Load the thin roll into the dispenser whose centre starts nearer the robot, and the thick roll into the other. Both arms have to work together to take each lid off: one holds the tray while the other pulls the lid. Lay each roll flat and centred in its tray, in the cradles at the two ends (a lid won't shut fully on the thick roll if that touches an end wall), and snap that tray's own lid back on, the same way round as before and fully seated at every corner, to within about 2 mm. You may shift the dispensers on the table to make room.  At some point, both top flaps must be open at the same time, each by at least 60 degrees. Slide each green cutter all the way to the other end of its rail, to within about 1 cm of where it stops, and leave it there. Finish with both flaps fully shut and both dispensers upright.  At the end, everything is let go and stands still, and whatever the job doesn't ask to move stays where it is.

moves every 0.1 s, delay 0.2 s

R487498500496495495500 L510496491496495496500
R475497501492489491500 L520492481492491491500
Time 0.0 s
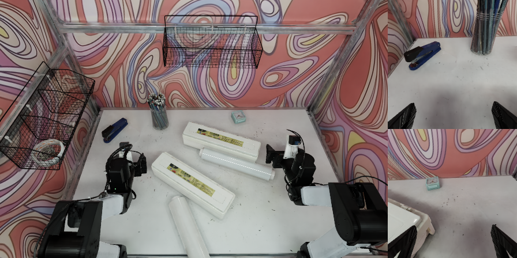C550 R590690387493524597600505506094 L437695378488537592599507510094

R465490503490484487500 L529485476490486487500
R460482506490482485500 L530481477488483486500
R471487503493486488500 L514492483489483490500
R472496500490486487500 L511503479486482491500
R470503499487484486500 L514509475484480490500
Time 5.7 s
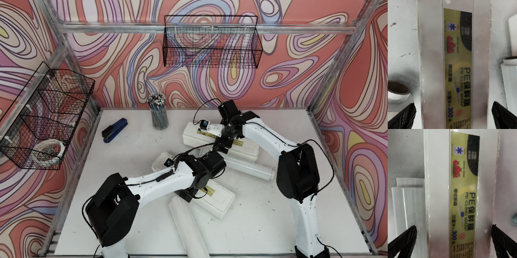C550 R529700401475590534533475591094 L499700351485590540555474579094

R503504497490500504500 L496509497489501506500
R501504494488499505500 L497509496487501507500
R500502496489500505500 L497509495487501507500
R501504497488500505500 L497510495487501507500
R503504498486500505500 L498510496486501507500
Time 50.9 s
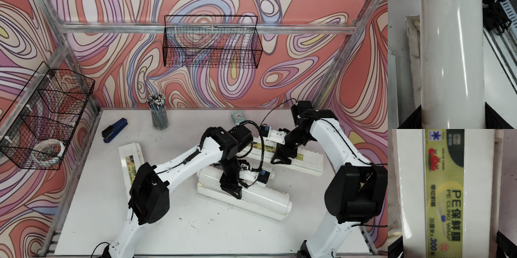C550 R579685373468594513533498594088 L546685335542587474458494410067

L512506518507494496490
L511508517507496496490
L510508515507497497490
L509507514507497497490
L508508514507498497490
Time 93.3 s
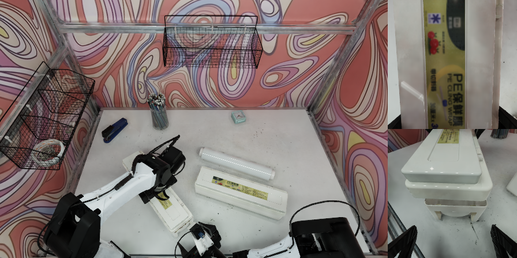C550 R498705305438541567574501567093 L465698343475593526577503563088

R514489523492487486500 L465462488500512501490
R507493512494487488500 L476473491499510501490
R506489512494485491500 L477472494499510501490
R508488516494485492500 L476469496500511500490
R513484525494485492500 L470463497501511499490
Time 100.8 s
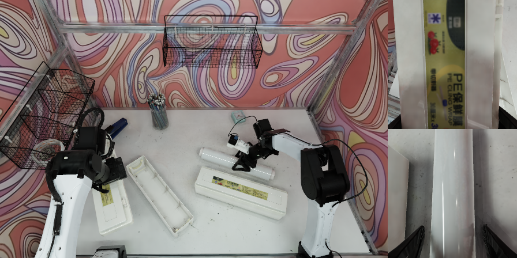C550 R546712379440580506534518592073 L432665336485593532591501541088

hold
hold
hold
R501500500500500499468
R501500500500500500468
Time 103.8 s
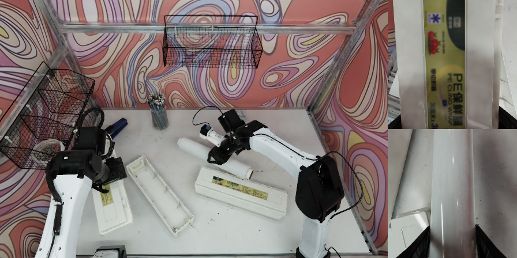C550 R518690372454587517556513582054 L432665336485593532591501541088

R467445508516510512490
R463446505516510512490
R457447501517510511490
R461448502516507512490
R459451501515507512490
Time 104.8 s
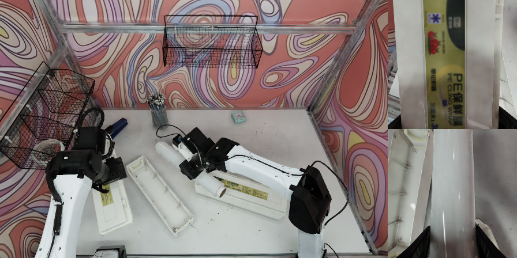C550 R494685358460586531566503575054 L432665336485593532591501541088

R454470497512510511490
R460467500511508511490
R458466498511508512490
R459467499510509511490
R459469499510510511490
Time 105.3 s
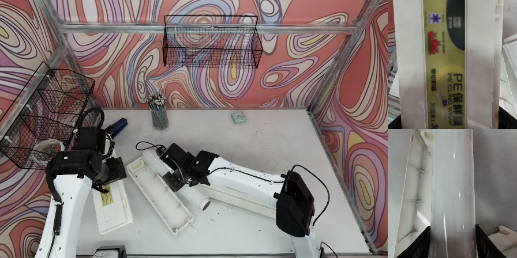C550 R481689349462585535568500573054 L432665336485593532591501541088

R464471499510509510490
R471476500509507509490
R477478505508507509490
R480477510508507510490
R481476511508506510490
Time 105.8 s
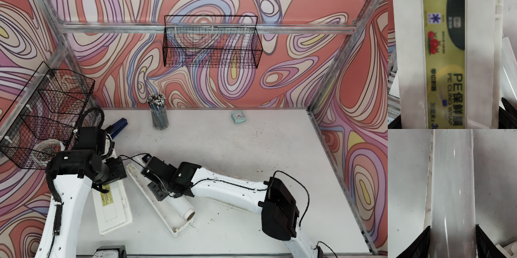C550 R470691344463584540571498570054 L432665336485593532591501541088

R481472511508505511490
R481470511509504511490
R482470511509504512490
R482471512509503512490
R483474513509503512490
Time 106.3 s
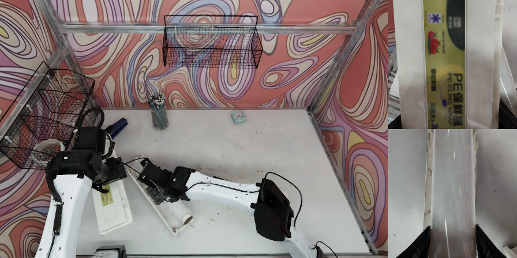C550 R469695343466585541573497568054 L432665336485593532591501541088

R485476512508503511490
R487477512508503510490
R487475511507503510490
R486473511508503511490
R486472511508503511490
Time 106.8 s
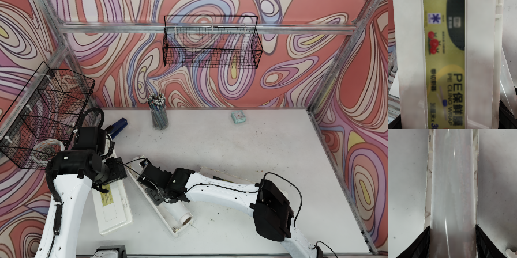C550 R468696343465584541574497568054 L432665336485593532591501541088

R486472511508503510490
R486470511508503510490
R487471510507502510490
R488473509505502509490
R491476506504501508490
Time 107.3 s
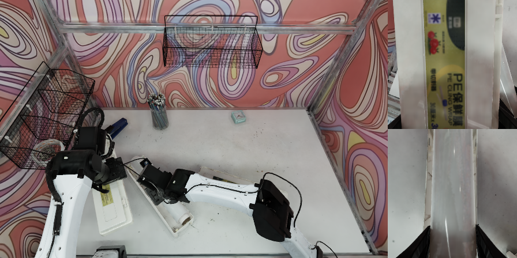C550 R468696344464582544575497567054 L432665336485593532591501541088

R493480504503501506490
R497486502502500504490
R500489500
R500490499
R501491499
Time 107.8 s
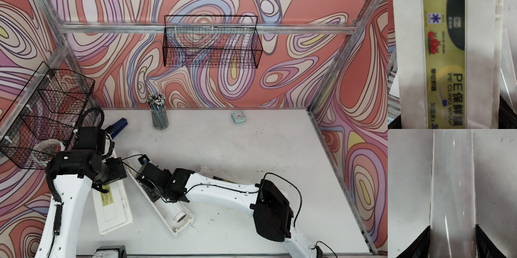C550 R465692346461578548576498565054 L432665336485593532591501541088

R500493499
R501496499
R500501499
R500503499
R500503499
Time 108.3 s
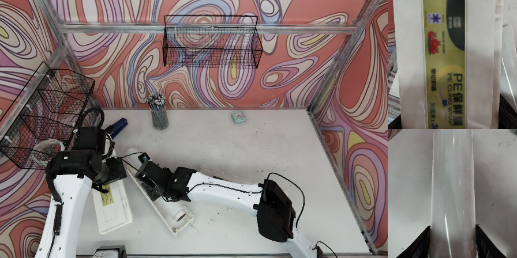C550 R465689346459577549576499565054 L432665336485593532591501541088

R500503499
R500503499
R500503500
R500503499
R500503499
R500503500
R500507499
R499511499
R498515499
R498520499
R498525499
R500530499
R501532499498500497490
R501532499
R502529497
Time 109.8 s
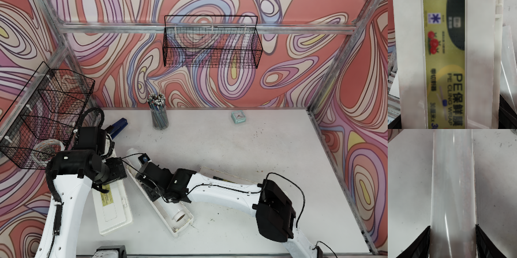C550 R464691346458576549576500565054 L432665336485593532591501541088

R504530495
R507528493498500497490
R507523492
R507518492
R507512492498501499490
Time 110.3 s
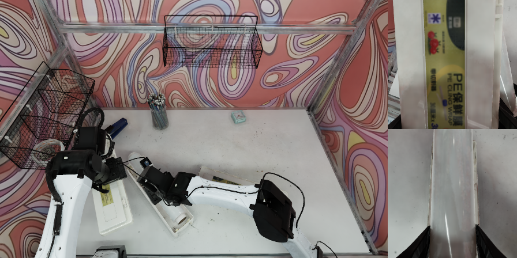C550 R466696345459578548575499566054 L432665336485593532591501541088

R507508493497501499490
R506504494496501499490
R507505494496501498490
R508506494495501497490
R506508496496501497490
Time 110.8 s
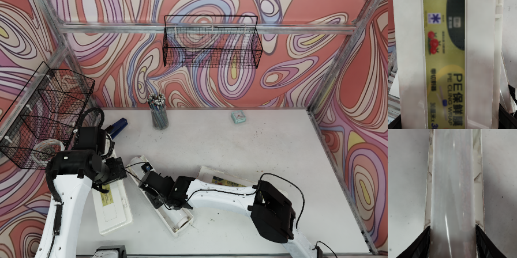C550 R467700343461579547575499566054 L432665336485593532591501541088

R503509498496501497490
R500512500497501498490
R499517501497501498490
R501525501497501498490
R502530501497501497490
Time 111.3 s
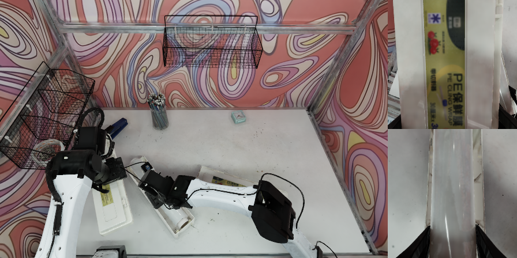C550 R467699342461580545575499566054 L432665336485593532591501541088

R503533501497501497490
R505536501497501496490
R507537500497501496490
R507536500497501495490
R507533500497501495514
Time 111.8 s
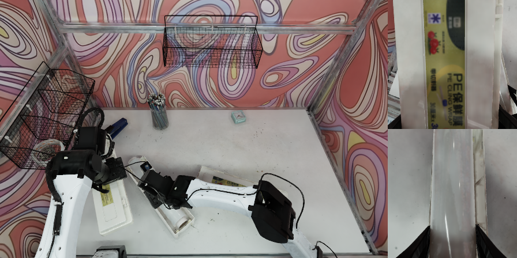C550 R466699342459579545575501566054 L432665336485593532591501541088

R506530500497501496506
R506530500497501495500
R510533498496501493500
R512535497496501491500
R512533496496501492500
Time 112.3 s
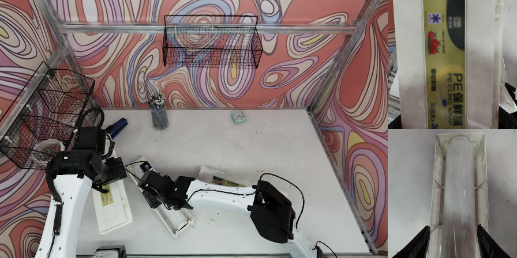C550 R464699343456577546575503566060 L432665336485593532591501541088

R510527497497501493500
R511526496497500493500
R512525496497500492500
R512522496497500492500
R513519495497499491500
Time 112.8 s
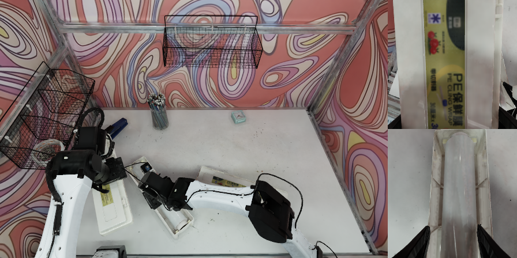C550 R464701343456577546576504565060 L432665336485593532591501541088

R514512495497499491500
R515504494497499492500
R516492494497499492500
R518479493497500492500
R522470486499499494500
R522460480503499499500
R521452474508500507512
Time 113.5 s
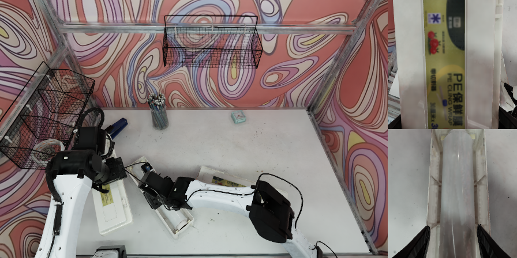C550 R467702342461580545576501565060 L432665336485593532591501541088

R522444471512500512512
R518444475513501515507
R517449475513502516510
R514451476513502519509
R514451475513502521505
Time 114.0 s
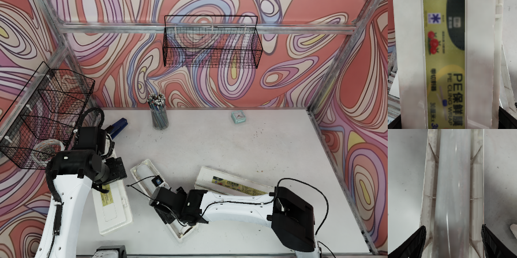C550 R480701330465581546574494567072 L432665336485593532591501541088

R504450483511502521500
R502449484511503522508
R504450483511503523508
R512455478511503521500
R507455481510503520500
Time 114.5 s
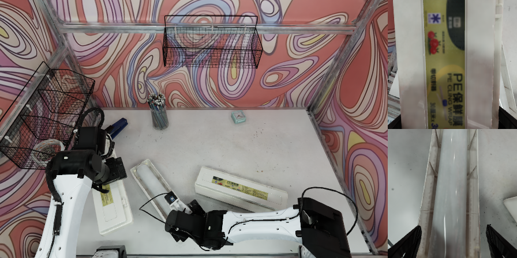C550 R490700319459574553573492568084 L432665336485593532591501541088

R503456486509503520508
R501458490508504519508
R502460490507504518505
R500459490506503518500
R498459492505503518500
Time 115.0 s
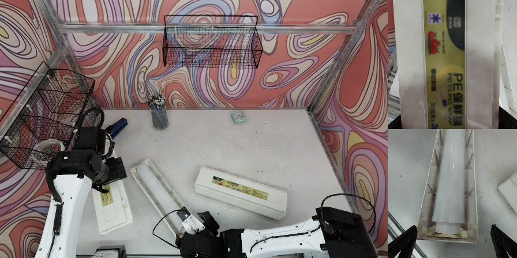C550 R498698309454567559573491568093 L432665336485593532591501541088

R497461495504503517500
R496461496504503517500
R496463495504503516500
R496463495503503516500
R496463494503503515500
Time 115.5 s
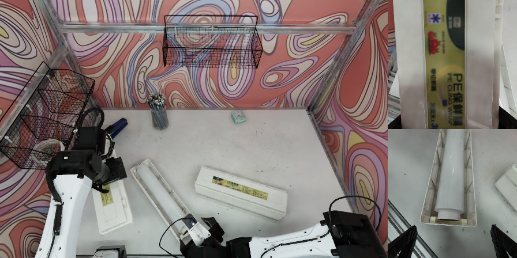C550 R501697306452562562574491567093 L432665336485593532591501541088

R495464497502503515500
R494465499502502514500
R493466501501502513500
R492466501501502513500
R492465501501502514500
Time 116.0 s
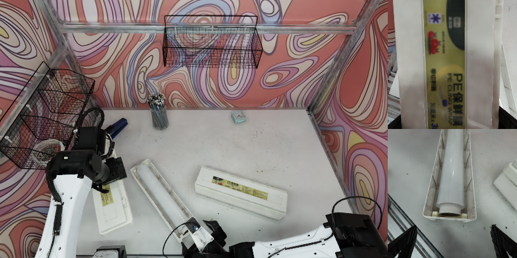C550 R502696304451560563574491567093 L432665336485593532591501541088

R492465501501502513500
R492469501501501512500
R493478500501501509500
R494487499501500505500
R495493499
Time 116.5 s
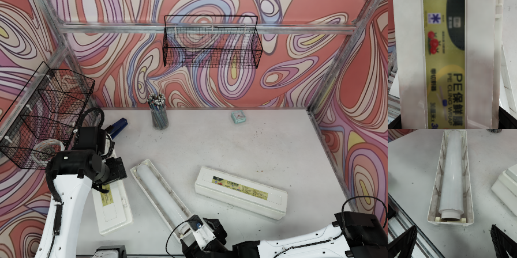C550 R501690304447555564576497565093 L432665336485593532591501541088

R497496499
R498498500
hold
hold
hold
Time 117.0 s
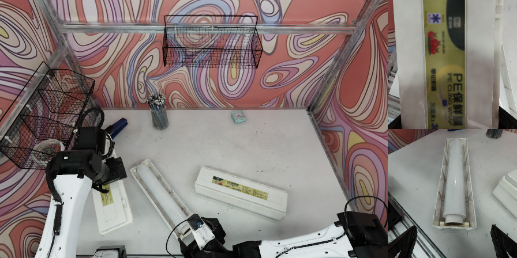C550 R500688304445553565576499565093 L432665336485593532591501541088

L511509505500497500490
L522517509500495499490
L530525513500493499490
L532528513500490499490
L531527513501487500490
L531527512502486500490
L522520510503487500490
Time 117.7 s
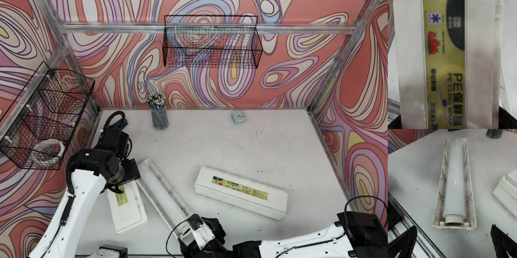C550 R500688304445553565576499565093 L442673339485594529590501543088

L521521509503487500490
L524522508503487500490
L530527508501488501490
L524523506501490501490
L523523506501489501490
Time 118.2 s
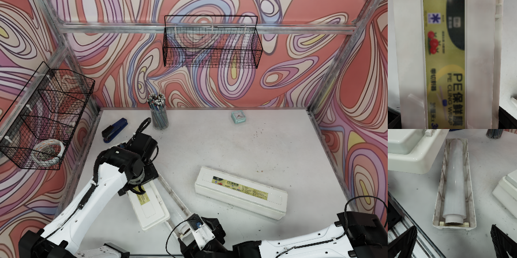C550 R500688304445553565576499565093 L453680341483594529586501551088

L523524505502489500490
L526526504501489501490
L520523503501491501490
L513521499501492501490
L506519496502494501490
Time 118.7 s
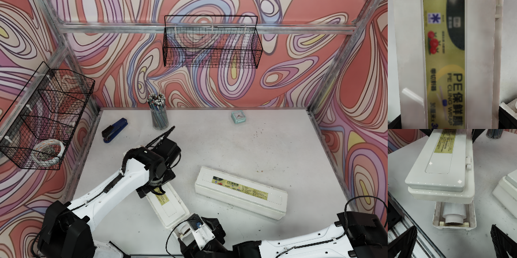C550 R500688304445553565576499565093 L466690344481595526581500558088

L503518494501496502490
L502517493500497503490
L502515494500498503490
L500512494500498503490
L498511493500498503490
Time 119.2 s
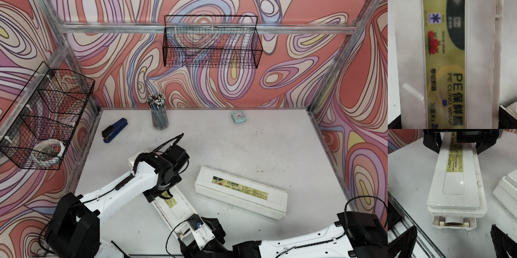C550 R500688304445553565576499565093 L471696343481595527578498562088

L498510493500499503490
L498509493500499503490
L498509492500499503490
L498508492
L497508492500499503490
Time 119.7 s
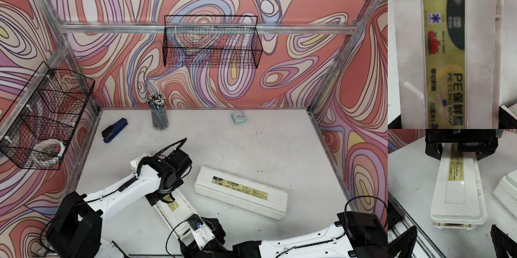C550 R500688304445553565576499566093 L472699342481594527578498563088

L496506494500499503490
L495504496500499503490
L494503496500499503490
L494502496500500503490
L494503495500500503490
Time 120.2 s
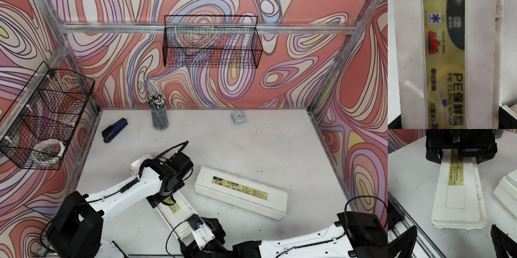C550 R500688304445553565575499566093 L473701341482594527578497563088

L495501496
L497500497
L498498499
L498498499
L499499499
